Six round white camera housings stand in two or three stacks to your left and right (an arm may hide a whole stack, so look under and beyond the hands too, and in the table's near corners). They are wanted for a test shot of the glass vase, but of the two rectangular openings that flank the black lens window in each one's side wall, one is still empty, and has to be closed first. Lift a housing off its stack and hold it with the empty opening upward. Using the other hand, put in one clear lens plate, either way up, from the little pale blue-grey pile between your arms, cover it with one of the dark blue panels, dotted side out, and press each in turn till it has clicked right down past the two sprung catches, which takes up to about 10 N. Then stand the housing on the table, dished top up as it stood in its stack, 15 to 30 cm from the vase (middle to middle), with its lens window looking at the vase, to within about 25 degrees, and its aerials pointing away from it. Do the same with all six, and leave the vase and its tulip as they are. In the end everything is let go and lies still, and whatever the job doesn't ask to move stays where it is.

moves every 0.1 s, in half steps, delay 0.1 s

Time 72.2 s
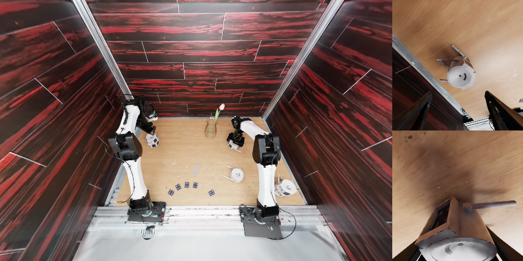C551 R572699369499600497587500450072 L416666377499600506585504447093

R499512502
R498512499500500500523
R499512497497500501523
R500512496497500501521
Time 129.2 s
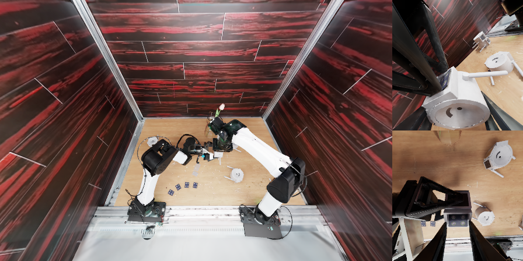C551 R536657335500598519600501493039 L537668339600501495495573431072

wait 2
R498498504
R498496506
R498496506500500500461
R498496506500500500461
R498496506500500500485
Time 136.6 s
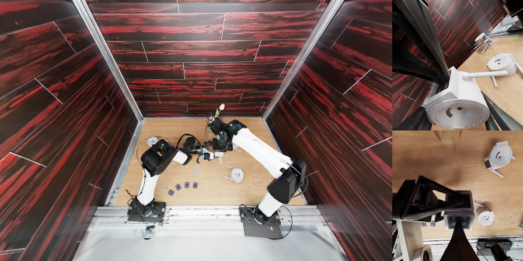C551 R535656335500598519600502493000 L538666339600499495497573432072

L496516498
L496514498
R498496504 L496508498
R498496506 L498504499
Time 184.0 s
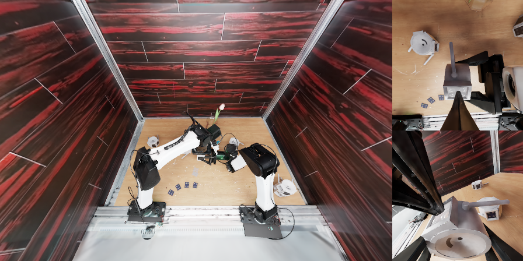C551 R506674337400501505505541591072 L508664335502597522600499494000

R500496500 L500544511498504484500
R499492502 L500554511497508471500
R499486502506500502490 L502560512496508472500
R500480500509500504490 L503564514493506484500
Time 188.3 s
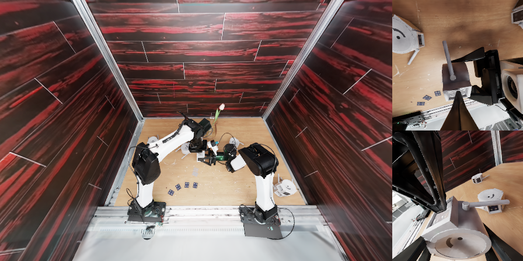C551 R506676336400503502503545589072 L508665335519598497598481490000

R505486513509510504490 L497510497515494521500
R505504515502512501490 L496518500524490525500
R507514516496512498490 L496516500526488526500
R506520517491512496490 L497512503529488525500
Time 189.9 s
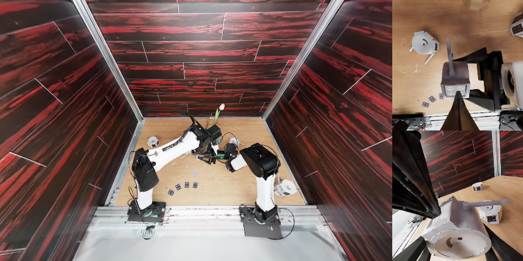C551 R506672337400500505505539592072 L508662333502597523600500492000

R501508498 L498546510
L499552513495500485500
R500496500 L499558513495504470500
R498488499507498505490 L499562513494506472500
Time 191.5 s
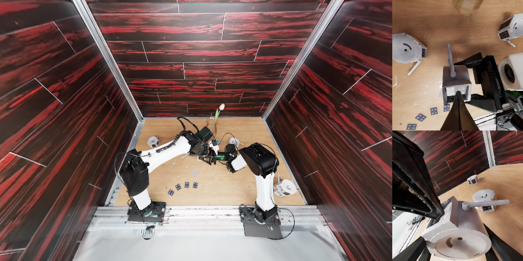C551 R508678339401505510511549586072 L510669337522594526597480489000

R490464487520492508490 L481610505485498515500
R490460487522490509490 L481606503485498515500
R489456485524490510490 L480602502484498517500
R489456485524488510490 L480602501471500518500
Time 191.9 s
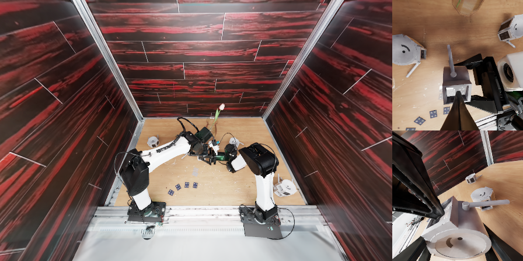C551 R508679339401506511512550586072 L510670338523594527597480489000

R489456485524488510490 L479602498455502520500
R490456483524488510490 L480602496443504522500
R487456479526486511490 L478602491437506522500
R484454476527484509490 L476602486449504520500
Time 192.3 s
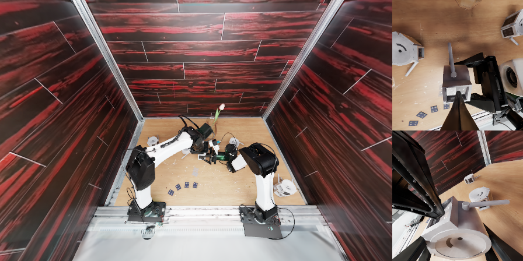C551 R509680340401507513514552584072 L510670339521597512597480490000

R484454476529484510490 L474602485462504519500
R484454476529484510490 L476600486473502519500
R486454477529484510490 L477600486477502519500
R489454480528486511490 L480600492481502520500
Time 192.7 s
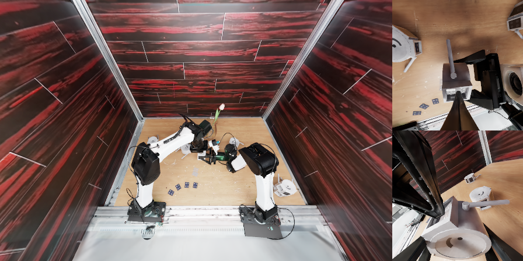C551 R508680339401507511513551585072 L509670338521598503597479490000

R491454485526488511490 L483600495484500519500
R494454489526490511490 L483600499484500517500
R494454493526492511490 L484600502486500518500
R495454496526494511490 L485600505489500517500
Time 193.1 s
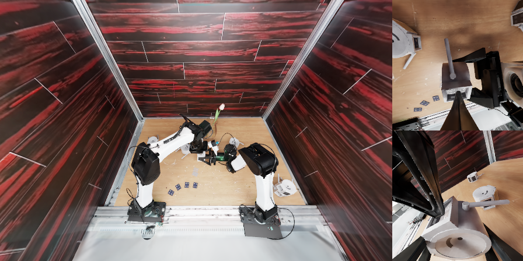C551 R507680338401507508510551585072 L509670336521598500597479491000

R494454498523496512490 L485600509489500517500
R494454498523496512490 L485600509489500517500
R496454498523496512490 L485600509491500518500
R496454498523496512490 L486572503491500518500
R496454500523496512490 L484546498491500518500
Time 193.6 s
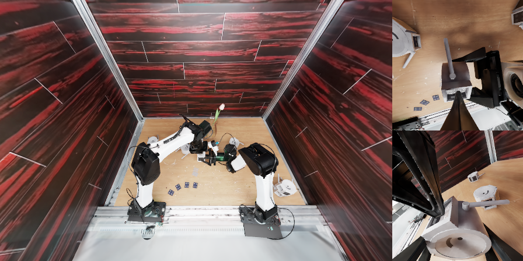C551 R507680337400507507510551586072 L509670336521598499597479491000

R496454500523498512490 L484520491491500518500
R498458506521500511490 L486498492491500516500
R503470508517504507490 L490500498503498519500
R504488512507508503490 L492506503515494521500
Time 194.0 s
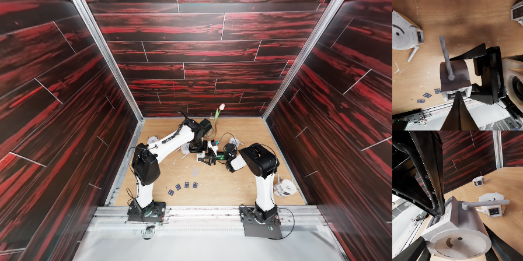C551 R506673336400501501502541591072 L508663333519598497598481490000

R505508513500510500490 L492512510524492525500
R507518516494512498490 L491510516530488527500
R507524516491512496490 L492504519531486525500
R507528516487512495490 L494496519533486524500
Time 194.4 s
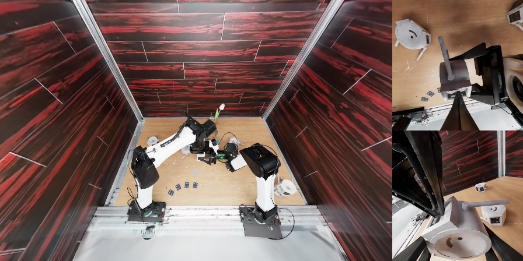C551 R506670335400498500500535594072 L508660332509599511599492489000

R507530516483512493490 L494500521525488517500
R505536515481510492490 L492504520517490511500
R506540511478508491490 L492512519508490506500
R505540509478506491490 L493516517505492504500
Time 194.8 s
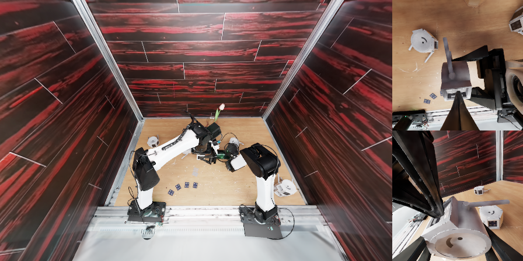C551 R506668337400496503502532595072 L508659333503598520600499491000

R505540504478504491490 L496520516504494502500
R506540502478502491490 L496524516503496503500
R504538502480502492490 L495528513
R502532501483500493490 L495530513
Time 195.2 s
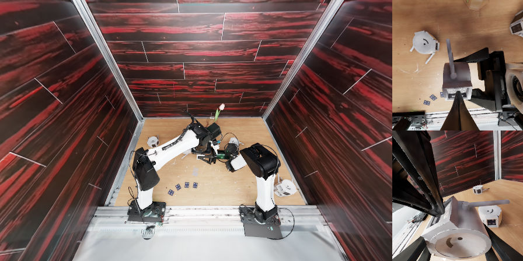C551 R506670337400498504503535594072 L508660334503598522600499492000

R500528500485500494490 L495536511
R500524500489500495490 L495538511
R500516500493500497490 L495540513
R500510500 L497544514
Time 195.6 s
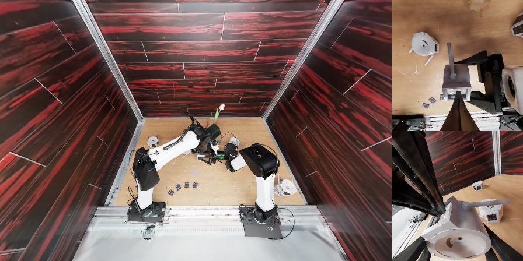C551 R506673337400500504504540592072 L508663335502597523600499492000

L498550514497500486500
L500554515497504471500
R500486500506500502490 L500556515496504472500
R500474500511498505490 L504554517497504481500
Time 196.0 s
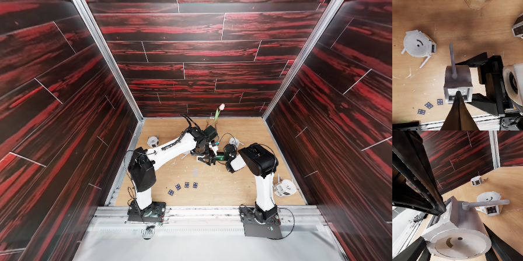C551 R506677337400504506507546589072 L507667336512597522599490492000

R499472497513498505490 L508562518497504492500
R498470495515496506490 L506572517
R496468494517494507490 L499568513494502500500
R492464493519492508490 L495572511492500503500
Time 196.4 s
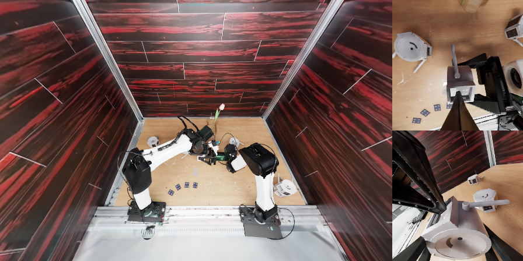C551 R508679338401505509510548587072 L508669337517596524598485490000

R491462490519492508490 L495578511491500505500
R491462490519492508490 L493584512491498505500
R491464490519492508490 L494584510491498507500
R491462490520490508490 L494588510491498507500
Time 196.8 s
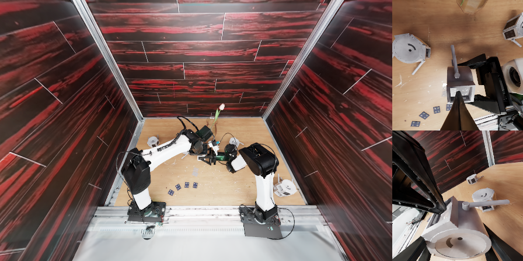C551 R508679339401506510512549586072 L508669338519595525598483490000

R492460488520490508490 L491592511490498509500
R490460487522490509490 L491596511490498509500
R489458485522488509490 L489600511487498510500
R489456485524488510490 L488598508487498510500
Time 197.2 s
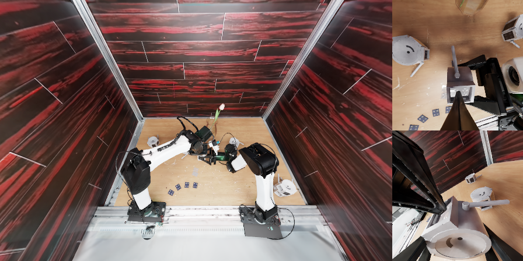C551 R508679339401506511513550586072 L508670339520594526598482490000

R489458485522488509490 L487596505487498512500
R489456485524488510490 L487594505487498512500
R488456482524488510490 L486594503473500513500
R488456482524488510490 L487594501459504516500
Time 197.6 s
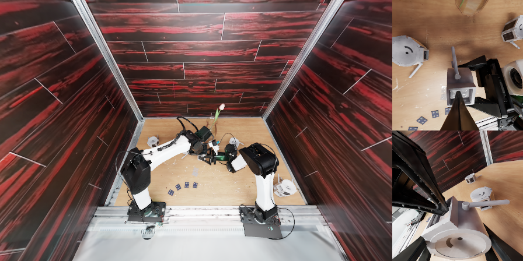C551 R508680339401507511513550585072 L508671339521595525598481489000

R488456482524486510490 L487594499446506517500
R489456480524486510490 L485592494440508519500
R486454477524484510490 L484592491452506517500
R486454477524484510490 L482592491466504514500
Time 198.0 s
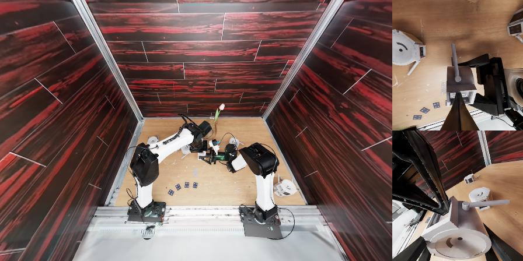C551 R509680340401507513514551585072 L509671340520598505598481491000

R486454477526484511490 L482592491477502514500
R486454477526484511490 L484590491481502516500
R489454480526486511490 L485590494482502517500
R489454485526488511490 L486590497485502515500
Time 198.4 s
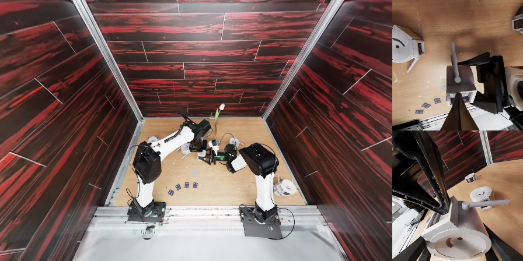C551 R508680339401507510512551585072 L508671339519598501598481491000

R492456488524490510490 L488590502486502514500
R494456493526492511490 L491592505488500513500
R495456496526494511490 L493590508490500513500
R496456500526496511490 L494590510490500513500
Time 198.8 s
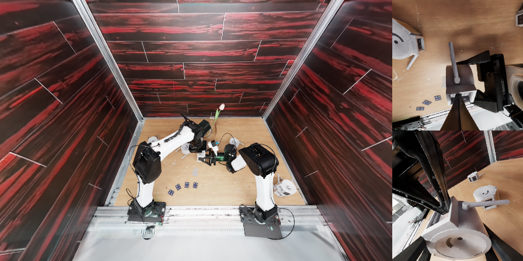C551 R507680337401507507510551585072 L508671338519598499598481491000

R496456500524496510490 L493590512492500514500
R495456502523498512490 L492590514492500514500
R497456503523498512490 L492590514493500512500
R496456505523498512490 L494590515495500513500
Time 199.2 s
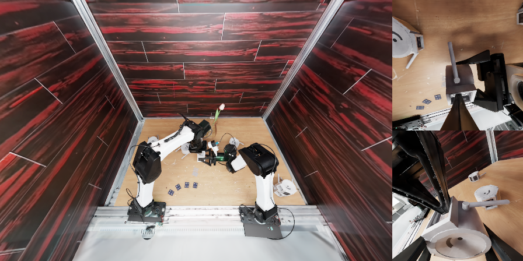C551 R507680337400507506509551586072 L507671337519598498598481491000

R496456505523500512490 L493590517495500513500
R498456506523500512490 L493590517495500513500
R498456506523500512490 L494564510495500513500
R496456505523500512490 L494536504495500513500
R498456506523500512490 L492512499495500513500
R501464509521502511490 L495492496495500511500
R503478510517506507490 L497496497507498516500
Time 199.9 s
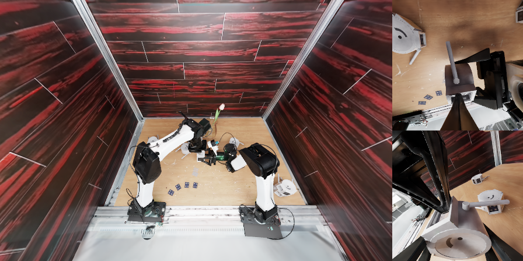C551 R506675336400503502503545589072 L507665336518598497598482491000

R504496510507508503490 L500504500516494519500
R506510511500510500490 L499506502525492523500
R507520514494512498490 L501504507530490523500
R508526518489514495490 L503498510531488519500
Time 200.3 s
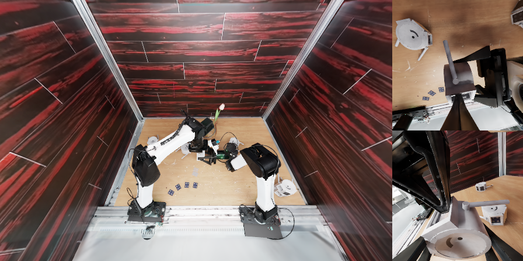C551 R506670335400498500499535594072 L507661334510599508599491490000

R506532517485514494490 L503492508532488517500
R506538517481512492490 L492476493521494513500
R507544516476512490490 L479460476511500509500
R507548514472510489490 L461474458502506505500
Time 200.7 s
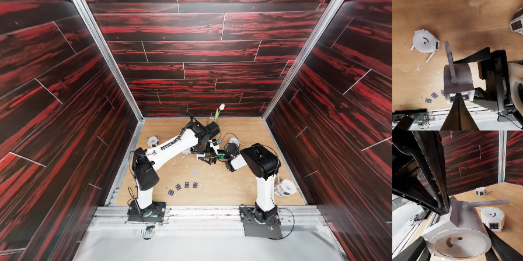C551 R505667335400495501499528596072 L507658332503598520599499490000

R507552514470508488490 L445490443497510503500
R507552509470506488490 L434514434493514506500
R504548506472504489490 L443536433491518505500
R503546503474502489490 L452548437490520504500
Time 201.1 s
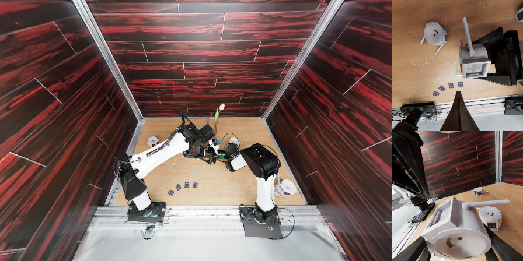C551 R506668336400496504503532595072 L496655323501598519599501486000

R502538501478500491490 L458554440488520502500
R502532501483500493490 L459554442489520500540
R502522501489500495490 L461554441490522498540
R503512499494500498490 L461554441490522498533
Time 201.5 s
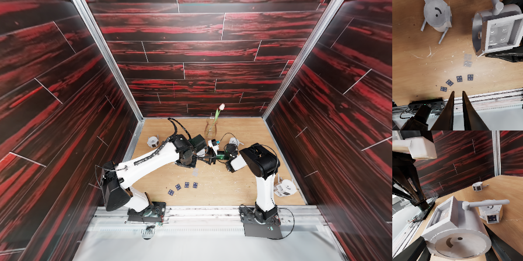C551 R506673337400500505504539592072 L486662313500599515597504477039

L463556442490522498510
L463558442488522497505
L461560441487522499500
L461562441487522499500
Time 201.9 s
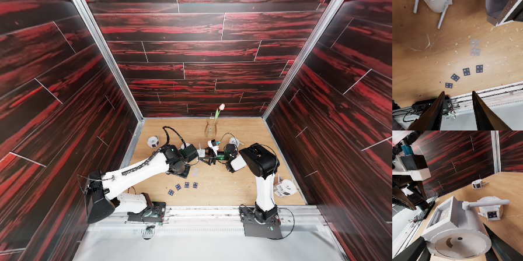C551 R506674336400501505505541591072 L478670304501599511595503468048

L463562444487522499500
L463564444487522499500
L463568444487522499500
R498496499 L463572444487522501500
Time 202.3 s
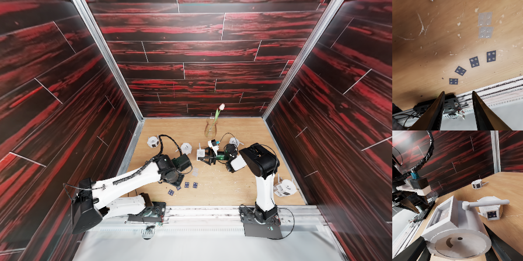C551 R506674337400501505505541591072 L470678296501600507591503459048

R498496499 L465568447487520501500
L480550464489516500500
L490546472490514498500
L494548478492512499500
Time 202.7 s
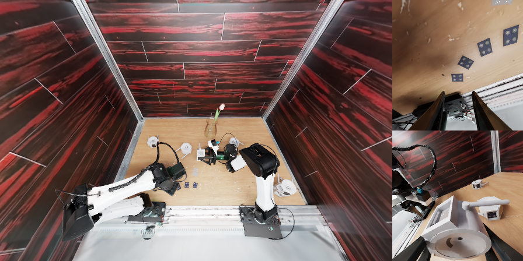C551 R506673337400501505505540591072 L465686290500600504588502452048

L491552475489512500500
L490548477491512501500
L495538481492510499500
L498534484493506497500
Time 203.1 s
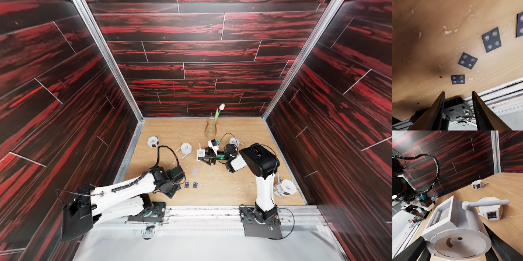C551 R506673337400501505505540591072 L463692288499600503585502448048

L502530486493504497500
L501532487494504498500
L501532487494504500500
L499534487493504501500
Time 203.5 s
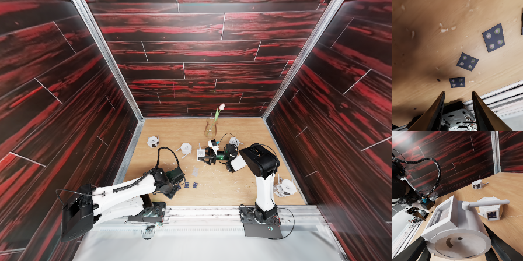C551 R506673337400501505505540591072 L463694288501600503585501447048

L498530488493502501500
L496524488493502501500
L496520488493502501500
L495518487492502503500
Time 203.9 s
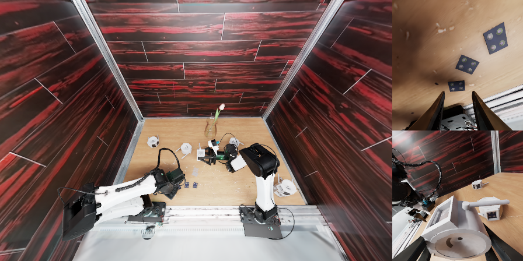C551 R506673337400501505505540591072 L464696288501600503584501446048

L493516486492502503500
L492516484490502503500
L495514487492502503500
L497508490
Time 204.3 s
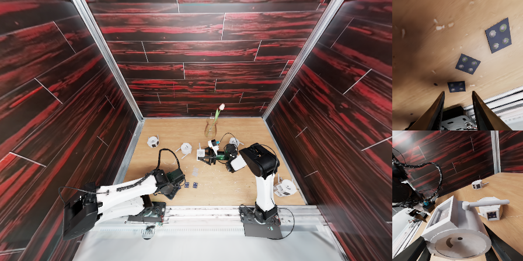C551 R506673337400501505505540591072 L463698287500600501584500446048

L500504496
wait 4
L497504503500486500500
L493508506500472500500
L495508507500474500500
